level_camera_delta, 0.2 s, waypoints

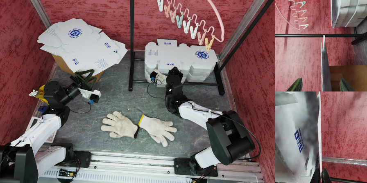R 201 646 509, 24 14 96, 2 -99 14, 1. L -200 604 437, 66 1 75, -1 100 0, 54. Camera 853, 1 86 50, 100 -1 0

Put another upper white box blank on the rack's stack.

R499498501501499501499 L500499500501500500501
